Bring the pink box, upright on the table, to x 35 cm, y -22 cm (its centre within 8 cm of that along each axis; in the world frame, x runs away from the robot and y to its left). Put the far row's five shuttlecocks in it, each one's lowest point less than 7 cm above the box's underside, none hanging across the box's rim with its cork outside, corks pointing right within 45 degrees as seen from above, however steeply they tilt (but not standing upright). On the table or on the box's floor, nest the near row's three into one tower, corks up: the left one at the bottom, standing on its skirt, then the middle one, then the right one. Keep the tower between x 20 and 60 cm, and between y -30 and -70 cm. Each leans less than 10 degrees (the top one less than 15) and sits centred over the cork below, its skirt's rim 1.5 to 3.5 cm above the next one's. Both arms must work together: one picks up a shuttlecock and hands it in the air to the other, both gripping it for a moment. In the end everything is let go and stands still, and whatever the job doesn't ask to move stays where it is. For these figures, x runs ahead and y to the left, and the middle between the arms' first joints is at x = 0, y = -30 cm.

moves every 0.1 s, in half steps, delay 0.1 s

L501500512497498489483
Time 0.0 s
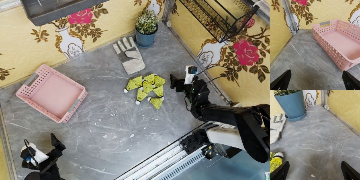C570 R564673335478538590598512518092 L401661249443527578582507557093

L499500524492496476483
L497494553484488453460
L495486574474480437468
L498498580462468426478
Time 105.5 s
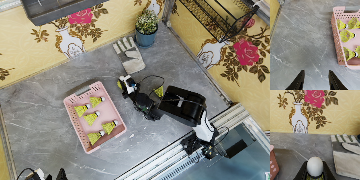C570 R485668327441501581581501559026 L429647221465568565588500548045

R496504498503500499520
R498502499503500499512
R498496499
R498494499
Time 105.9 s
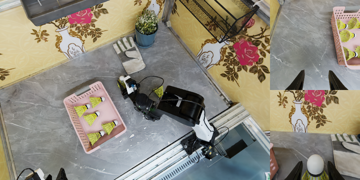C570 R485669327441502581581500559044 L429647221465568565588500548045

R500496500
hold
hold
hold
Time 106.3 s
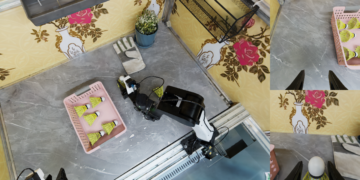C570 R485668327441500580580500559044 L429647221465568565588500548045

hold
R510492489
R517480477499500497500
R537464460491496482500
R551442450486492470500
R566442460474490450516
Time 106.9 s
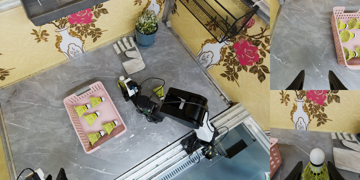C570 R488667323440506580580497560044 L429647221465568565588500548045

R573476468463488433516
R586536473446486413521
R603584475432488397513
R613596474420490395510
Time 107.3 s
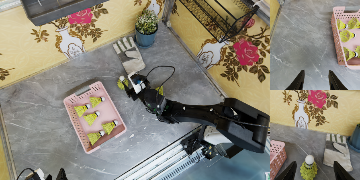C570 R497652320440525576576489564069 L429647221465568565588500548045

R625582464412490397500
R636564456403494404500
R648554447397498408500
R653554436389504415500
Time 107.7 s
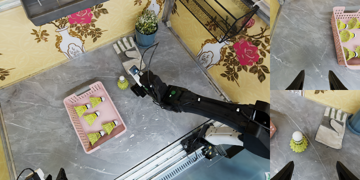C570 R507657322456566561569482570075 L429647221465568565588500548045

R656560426383510418500
R655564416380516428500
R649552406382520436500
R621528408403518453500
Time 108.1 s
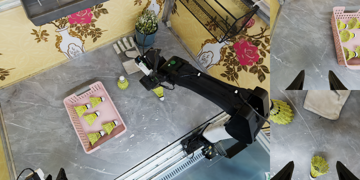C570 R524662323487596524571492570075 L429647221465568565588500548045

R592508415422514468500
R562494424447508481500
R539488439464504488500
R525488452475502491500
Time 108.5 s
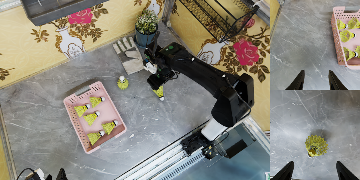C570 R534666317502600495575502566075 L429647221465568565588500548045

R520490463480502494500
R518492466482502495500
R517492468484500496500
R517492473487500495500
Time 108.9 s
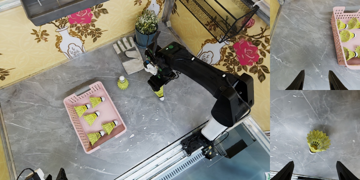C570 R535665315503599490575504566075 L429647221465568565588500548045

R515494481491502495500
R511494488495502497500
R505496494
R504496497
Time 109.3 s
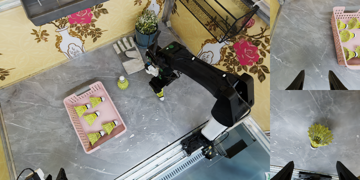C570 R537665312505599485576506565075 L429647221465568565588500548045

hold
hold
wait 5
R491524525505494503500
R486548549509488505500
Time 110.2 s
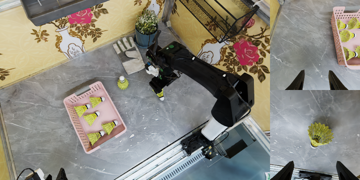C570 R537665312505599485576506565075 L429647221465568565588500548045

R487574547507488504500
R492594537502490501500
R500594513499492497500
R504582502497494496500
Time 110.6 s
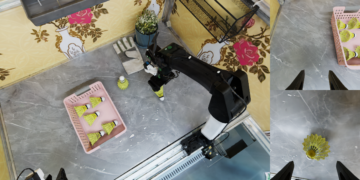C570 R536672317503599488574506567075 L429647221465568565588500548045

R503564499
R504554497497496496500
R504544497497496494500
R505534496497496494500
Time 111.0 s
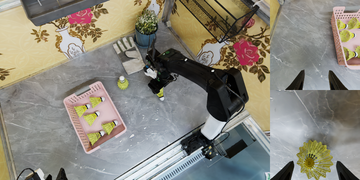C570 R537679316503599487573506568075 L429647221465568565588500548045

R505530496497496494495
R505526494496496495495
R505526494496498495494
R505524494496498495494
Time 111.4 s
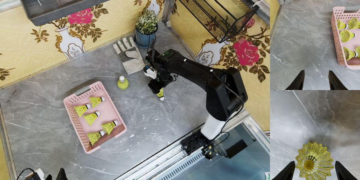C570 R537680316503599487573506568071 L429647221465568565588500548045

R505524494497496494494
R505524496497496494494
R505522496496498495494
R504516497497498496494
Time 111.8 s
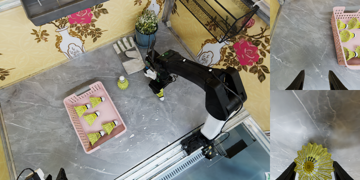C570 R537682316504599486573507568062 L429647221465568565588500548045

R503506499499498497494
R501506498499498497494
R503506499499500497495
R503506499499500497507
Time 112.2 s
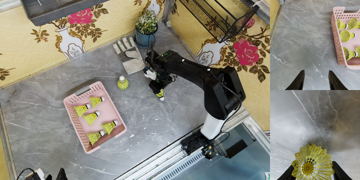C570 R537682316504599486573507568060 L429647221465568565588500548045

R503486499
R503466499
R493416501
R478366504
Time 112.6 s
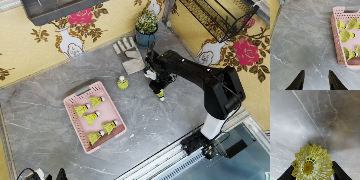C570 R537681316505599485573506568060 L429647221465568565588500548045

R464354504
R466374491
R489428474489502494500
R504464471488506493500
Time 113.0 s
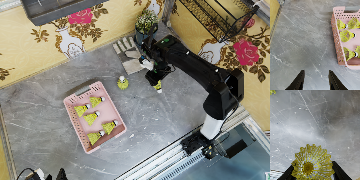C570 R530662320503600490571505571060 L429647221465568565588500548045

R511480474489506494500
R505480482495506497500
R501480489497506501500
R497480492
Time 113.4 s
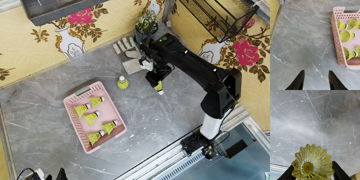C570 R532662318506599485571506570060 L429647221465568565588500548045

R496480495
R496484498
R496488498
R497492496
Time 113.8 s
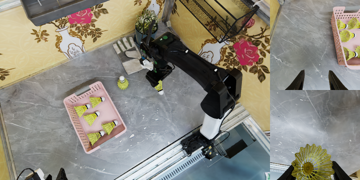C570 R532660317507599485573505569060 L429647221465568565588500548045

R496492498
R496494498
R497494501
R497494501
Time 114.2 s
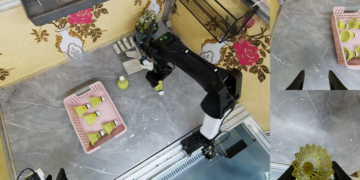C570 R532660317506599484573506568060 L429647221465568565588500548045

R499494502
R499494502
R499494502
hold
hold
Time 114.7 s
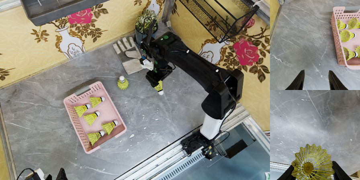C570 R531659317506599485573506568060 L429647221465568565588500548045

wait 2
R498498495495508504500 L515498510504510502500
R498496487488514510500 L532496521508522502500
R495488470474534525500 L570492548517546502500
R495480454459552535500 L597490569526562502500
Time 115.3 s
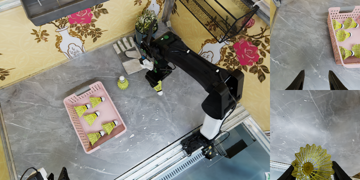C570 R530659316502598483574510566060 L432647223469566568591500542045

R496478439443568540500 L624488586531576501505
R491478427430574542500 L631482594536576496505
R482484418420578541500 L633474599539570494500
R476484417411578541500 L636474603541566490500
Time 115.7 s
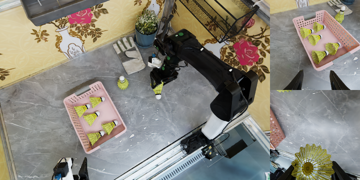C570 R531655309474590464586538534060 L452647234500557582600498502049

R474482421408578542500 L639472605542560488500
R470478428409578545500 L639466605546556486500
R471476435416574544500 L643456607550550483500
R468472445422570545500 L644450605553548480500
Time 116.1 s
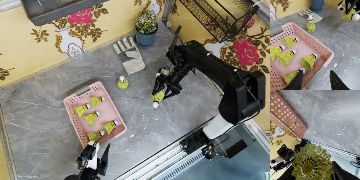C570 R530655295443562446580556479060 L473649249530547583595495469049

R471472465439554538500 L646442601557544478500
R475476483454542532500 L645434599559542474500
R482482500472528524500 L640426591559538474500
R489490503483518516500 L637404592562536472500
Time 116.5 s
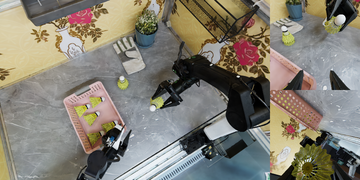C570 R527652288422536449562556445060 L495655264550536579585494448049

R495494506488510510500 L609402573557528473500
R498498504490508506500 L580416551545520479500
R499500502491506504500 L543436521532512485500
R500502500492506503500 L523454508521508491500
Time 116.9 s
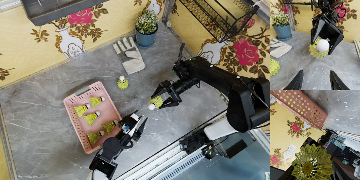C570 R526651288419531451557557441060 L511647276562515577578497437049

R501504498493504501500 L513472500513506493500
R501504498494502499500 L511484501508506497500
L509488500505506498500
L509492500505504498500
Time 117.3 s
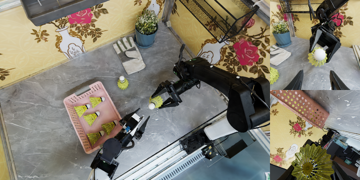C570 R526651288417529452555556438060 L512643276564509576577499436049

L506494501
L504498500
L504498500
hold
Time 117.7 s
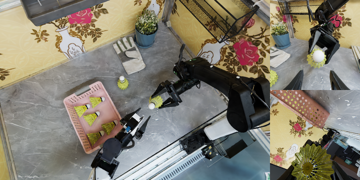C570 R526651288417529452555556438060 L513643277565507576576499435049

hold
hold
hold
hold
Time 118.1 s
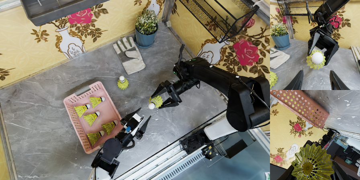C570 R526651288417529452555555438060 L513642277565506576576499435049

hold
L511494510
L523484521
L530486529
L524500531
L517518527493498505500
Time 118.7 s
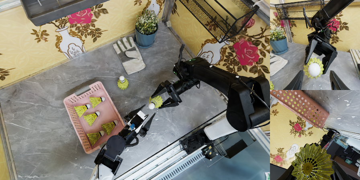C570 R526651288417529452555555438060 L518638279567503574574500433049

L510524523491496504500
L507518517494496503500
L504516514494496503500
L504520514494496503500
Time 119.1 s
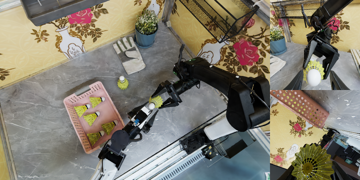C570 R526651288417529452556555438060 L521639282568504574574500432049

L503522515495494502500
L503524515495494502500
L501520512496496503500
L495506509
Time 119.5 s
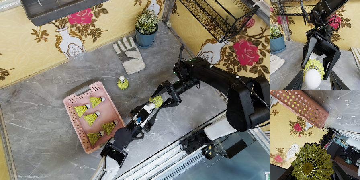C570 R526651288417529452556555438060 L522642284567507574574500433049

L495498506
L495496506
L495498506
L495498506501496498495
L493500505500496500495
L495500504500496500492
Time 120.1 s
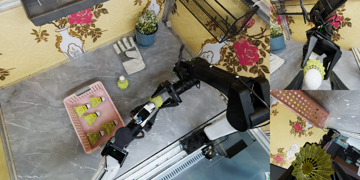C570 R526651288417529452556555438060 L523643284567507574574500433046

L496500503498498499492
L499500502498498499492
L499500502498498499492
L500500500498500499492
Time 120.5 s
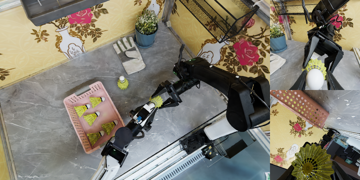C570 R526651288417529452556555438060 L522643285566507575575500434035

L500500500500500500492
L501500498500502500492
L505500496500504500492
L502502496500502500495
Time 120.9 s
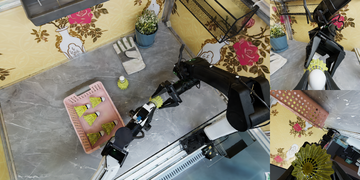C570 R526651288417529452556555438060 L521643285565507576576500435028

L504500497500502500495
L504500497500502500506
hold
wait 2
R499500502502500501518
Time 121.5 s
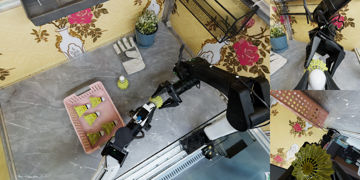C570 R526651288417529452556555438060 L521643285565507576576500435028

R499500502502500501518
R499500502502500501511
hold
hold
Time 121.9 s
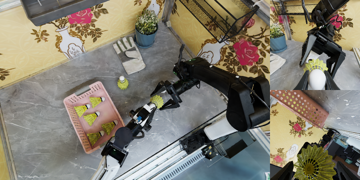C570 R526651288417529452556555438077 L522643285566507575575500434028

hold
R510500507506500501500
R519500515512502504500
R541500529524500501500 L496500503
R560502536535496498500
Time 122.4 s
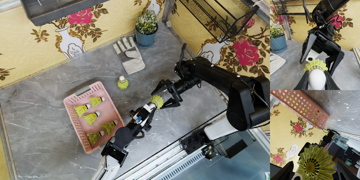C570 R528651290416530454554558439077 L522643285566507575575500434028

R565498532541490483500 L481500510491494504500
R563496522541484469500 L467500519485488508500
R553484507540480453500 L429496540464474517500
R549468501542480445500 L388490559449460528500
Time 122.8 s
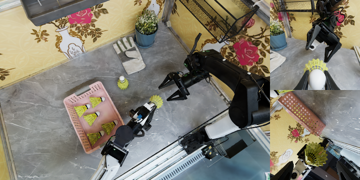C570 R536651299419544461559565452077 L521644286564513576576499435028

R545460496542488441500 L356490571435450534500
R542462493538494441500 L345514568420448540500
R537476490526500450500 L346552552408450542500
R532486494519502460500 L349580538399452542500
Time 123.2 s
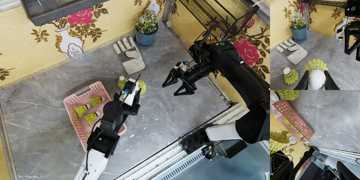C570 R541644301436571471577558472077 L502631302542534584590497456028

R523496494509504473500 L378604513409462536500
R517498493504502484500 L403606487420470528500
R511496492503502490500 L440590464441482519500
R506492492503500495500 L467558464462490512500
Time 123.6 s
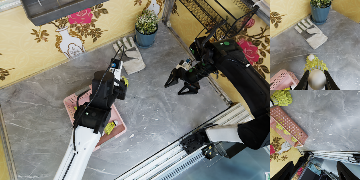C570 R544644301445579474583549474077 L485637311520566573597499474028

R505492494 L479536471478494507500
R504490493 L483522480486496504500
R503490495 L486516488490496502500
R500492496 L487512491493496501500
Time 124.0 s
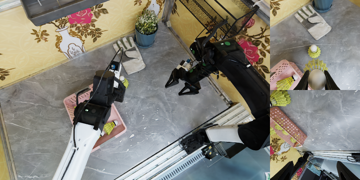C570 R545644300446580475584548474077 L483641308516574566597500476028

L489510494496496500500
L492506498
L496504498
L498504499
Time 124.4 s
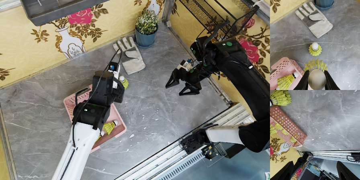C570 R545643300446581476584548474077 L482642307515575564597500478028

hold
hold
hold
hold
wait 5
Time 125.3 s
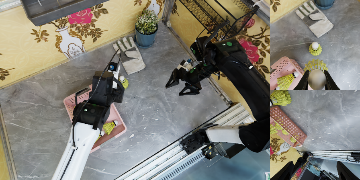C570 R545643300446581476584548474077 L482643307515575564598500478028

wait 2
L504498522
L509498543
L514496573
L516496585
L515494578
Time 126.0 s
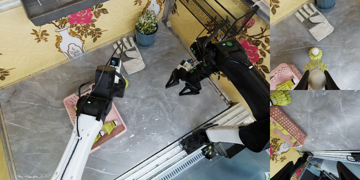C570 R545643300446581476584548474077 L483643315515575565598500478028

L512508558
L510520541
L505536521
L503546508
